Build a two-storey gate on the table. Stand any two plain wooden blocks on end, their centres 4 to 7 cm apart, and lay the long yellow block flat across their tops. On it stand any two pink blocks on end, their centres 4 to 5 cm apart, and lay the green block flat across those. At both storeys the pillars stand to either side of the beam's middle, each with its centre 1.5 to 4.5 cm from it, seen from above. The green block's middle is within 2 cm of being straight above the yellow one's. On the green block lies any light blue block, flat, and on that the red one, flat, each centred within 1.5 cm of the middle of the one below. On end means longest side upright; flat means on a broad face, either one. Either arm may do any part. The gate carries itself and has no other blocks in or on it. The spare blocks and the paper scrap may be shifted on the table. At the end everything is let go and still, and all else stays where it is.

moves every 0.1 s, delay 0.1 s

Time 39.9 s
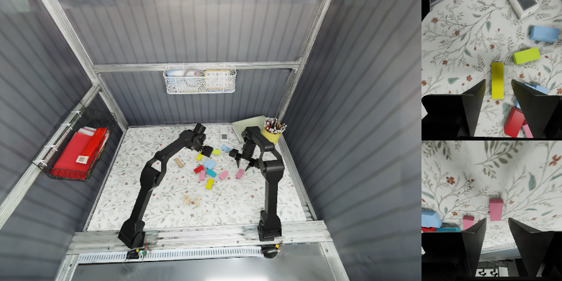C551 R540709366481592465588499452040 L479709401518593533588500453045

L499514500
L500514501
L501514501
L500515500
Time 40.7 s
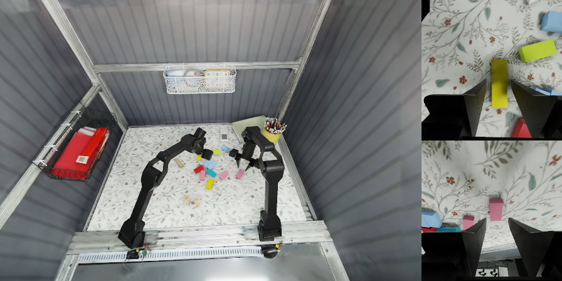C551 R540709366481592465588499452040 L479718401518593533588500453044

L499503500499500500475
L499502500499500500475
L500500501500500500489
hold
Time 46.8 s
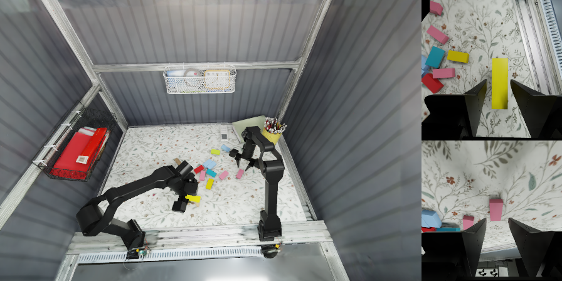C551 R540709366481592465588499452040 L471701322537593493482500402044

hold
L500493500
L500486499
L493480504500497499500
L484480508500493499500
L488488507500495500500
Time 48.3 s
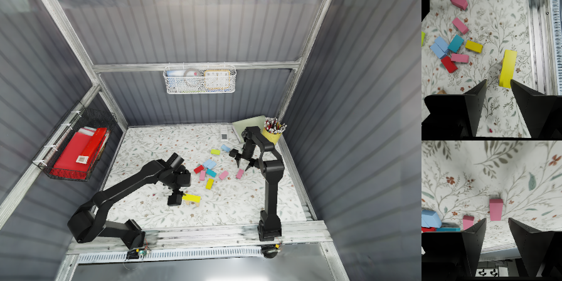C551 R540709366481592465588499452040 L462691330538592503505501400044

L457482541503459497500
L449480541504455496500
L443479538504453496500
L439478532505452495500
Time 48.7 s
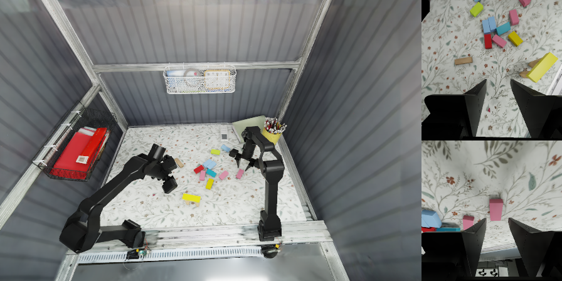C551 R540709366481592465588499452040 L444684345532590529559505420044

L438477525506454494500
L440477518506457494500
L445480512506461494500
L454482507506468494500
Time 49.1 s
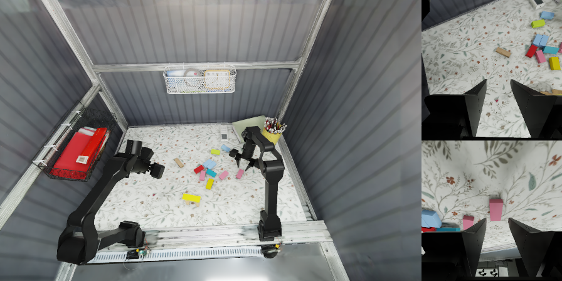C551 R540709366481592465588499452040 L417674354510585552597503477044

L465487502505476496500
L479492500503486498500
L492496500502494499500
L498499500
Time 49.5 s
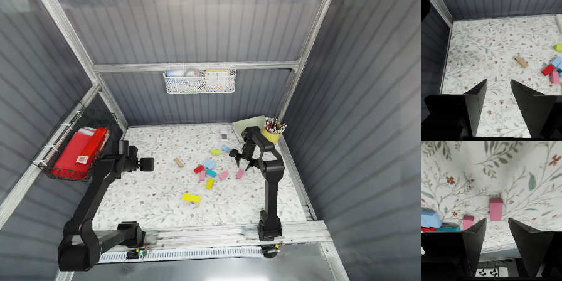C551 R540709366481592465588499452040 L407671355500582557600500500044

hold
hold
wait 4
R499507500500500500504
R500512500
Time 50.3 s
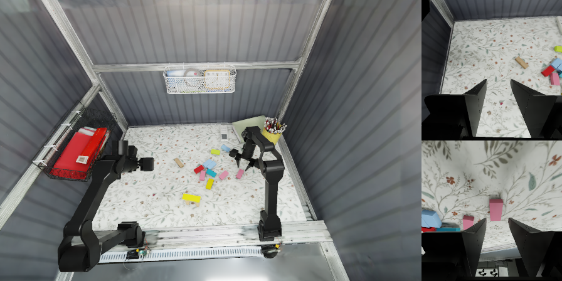C551 R540710366481592465588499452040 L407671355500582558600500500044

R500510500
R500510500
R499512500
R500512501
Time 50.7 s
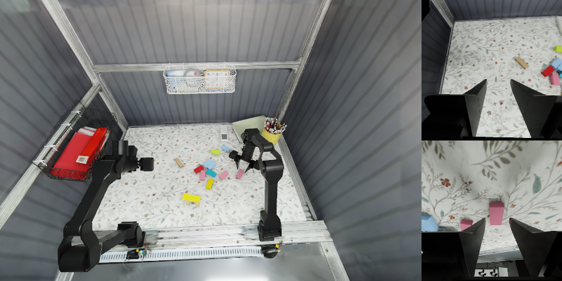C551 R540714366481592465588499452043 L407671355500582558600500500044

R500510501
R500508500
R499507500
R500505500
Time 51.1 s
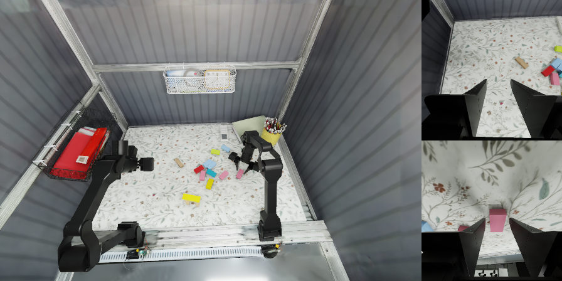C551 R540718366481592465588499452043 L407671355500582558600500500044

R500504500
R500502500500500500476
R500501499500500500476
R500500500500500500488
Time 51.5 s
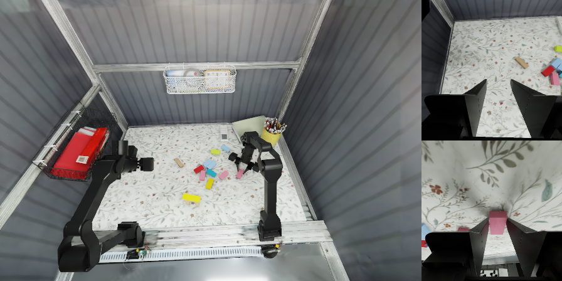C551 R540719366481592465588499452028 L407671355500582558600500500044

R500500500500500500494
R500500501500500500494
R500500500500500500494
R500488499500500500504
R499476499501499500500
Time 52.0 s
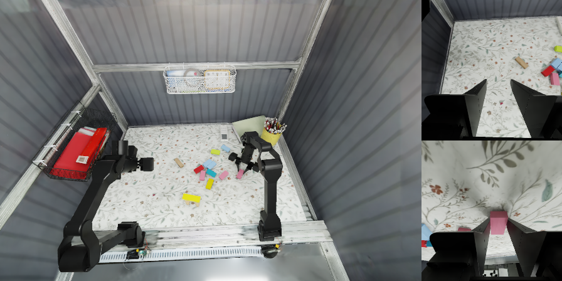C551 R540719366481592465588499452025 L407671355500582558600500500044

R496477499507496502500
R493486497513492503500
R492492496515491503500
R492492497515491503500
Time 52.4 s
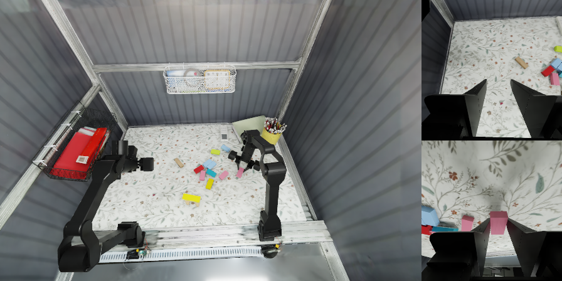C551 R538711365481595477591509460025 L407671355500582558600500500044

R492492497515491503500
R491493497516491504500
R492493497516491503500
R492492497515491503500
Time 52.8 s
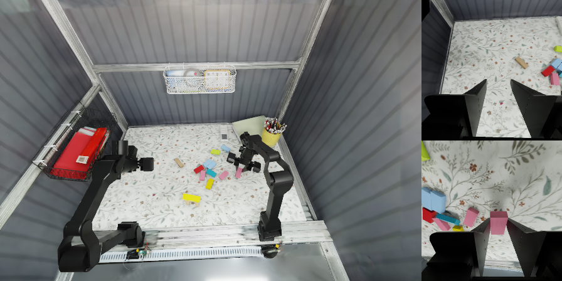C551 R535709364478597492594519472025 L407671355500582558600500500044

R491492497515491502500
R492492497515491502500
R491492497516491502500
R492493496515491502500
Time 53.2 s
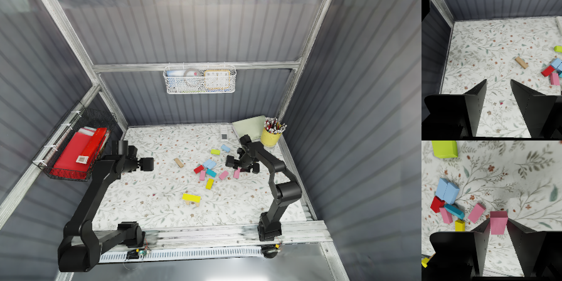C551 R532706362474596511596527491025 L407671355500582558600500500044

R495496498509494501500
R498498499503498501500
hold
hold
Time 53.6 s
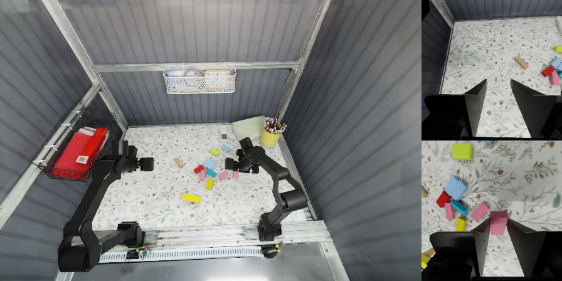C551 R530705361472594517596529499025 L407671355500582558600500500044

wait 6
R497500501501498500500
R487499502505494500500
R473497502510487501500
R460495500515481502500
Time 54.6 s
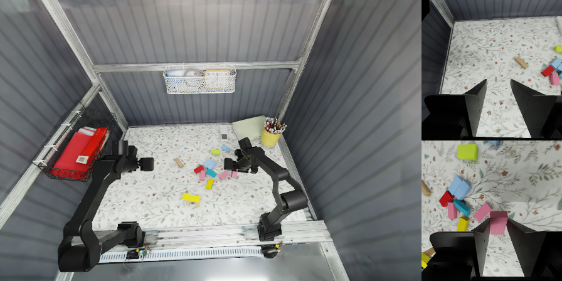C551 R527704362470593520595530505025 L407671355500582558600500500044

R450492497519477503500
R440488491522474505500
R434484483524471506500
R431481473525469508500
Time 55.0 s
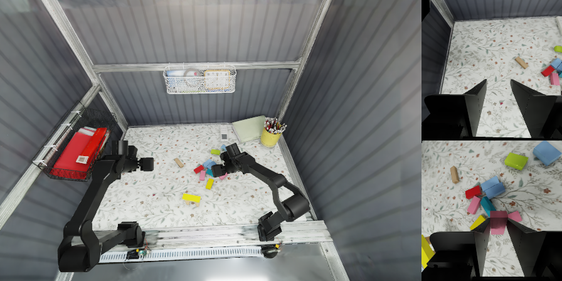C551 R503700358452582533582528550025 L407671355500582558600500500044

R432477464526469510500
R436475456525470511500
R443473451523472512500
R453473449521475512500
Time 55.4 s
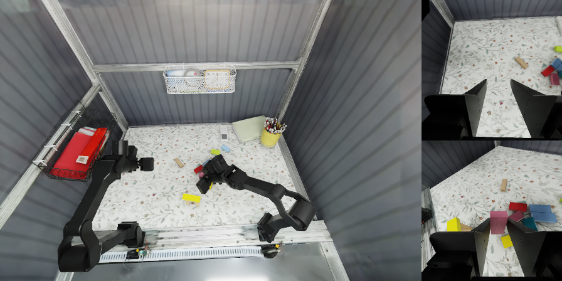C551 R480692344429563532553517583025 L407671355500582558600500500044

R463475451519478512500
R473480456515482511500
R482485466511487508500
R491490479506493505500
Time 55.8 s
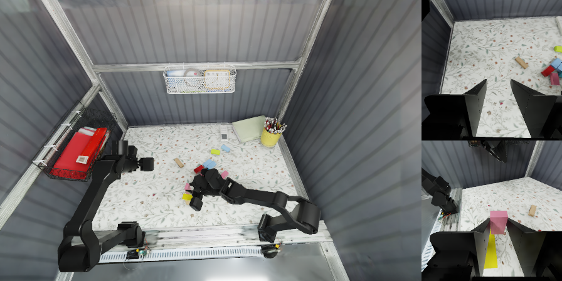C551 R466683326413544521525502597025 L407671355500582558600500500044

R497495492503497502500
hold
hold
hold
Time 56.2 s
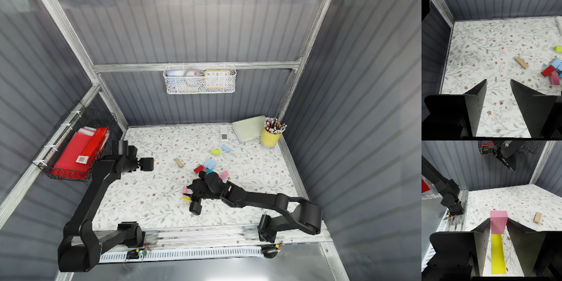C551 R465681322410540519520499598025 L407671355500582558600500500044

hold
R500502500
R500504500
R500506500
R500505500
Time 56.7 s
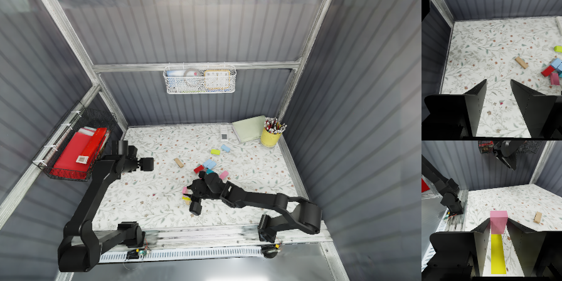C551 R464682322410540519520499598025 L407671355500582558600500500044

R501505500
R501505500499500499500
R500505500
R500506499
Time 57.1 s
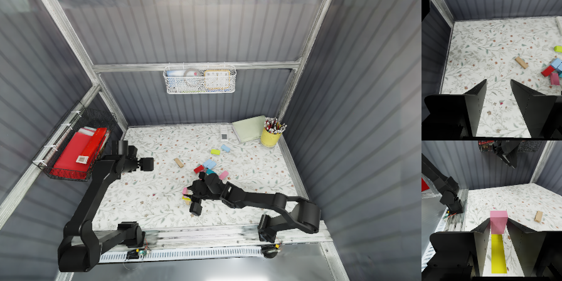C551 R465684322410540518520500598025 L407671355500582558600500500044

R500506499
R500505500
R500504500
R501505500
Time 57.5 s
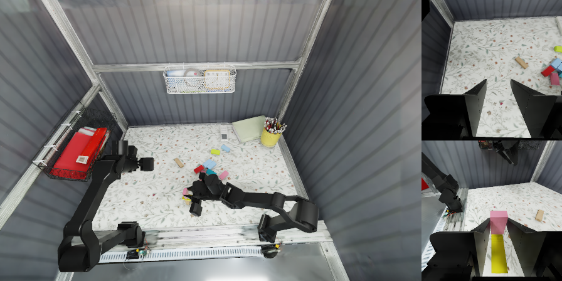C551 R465685322410541518520500598025 L407671355500582558600500500044

R501506499
R500506500500500499500
R500505500
R500504501
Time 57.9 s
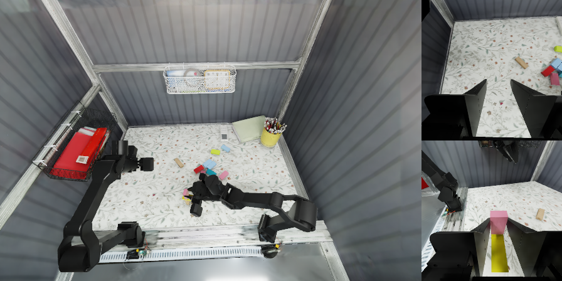C551 R465687322411541518520500598025 L407671355500582558600500500044

R500503500
R500503500
R501503500
R501503500
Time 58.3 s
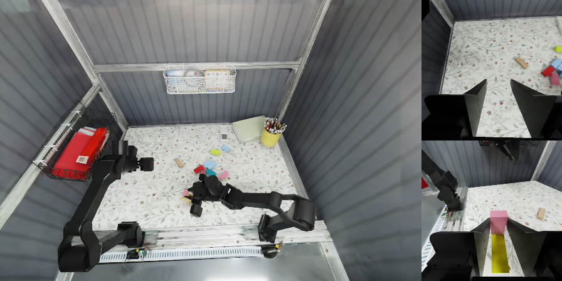C551 R465688322411541518520500598025 L407671355500582558600500500044

R501504500
R500503500
R500503501
R500503500
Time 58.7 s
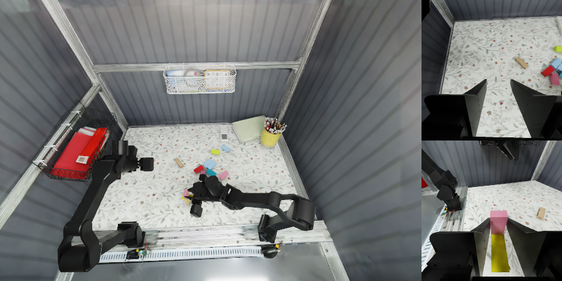C551 R465689322410541518520500598025 L407671355500582558600500500044

R500504500
R501505499
R501505499
R500500500
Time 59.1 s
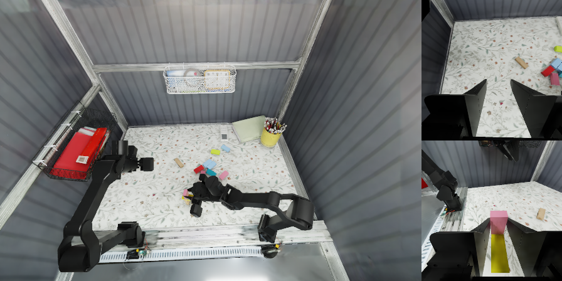C551 R464689322410540518520499598025 L407671355500582558600500500044

R500500500
hold
R501502500
R501502500
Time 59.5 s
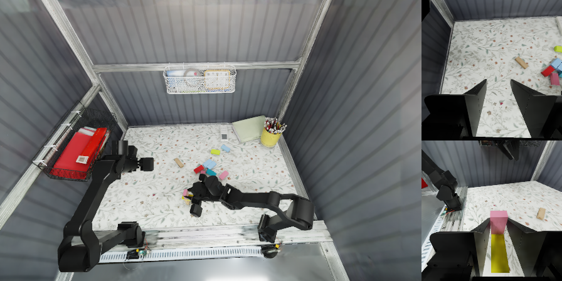C551 R464689322410540518520500598025 L407671355500582558600500500044

R501502500500500500519
R500502500500500500519
R500501500500500500512
hold
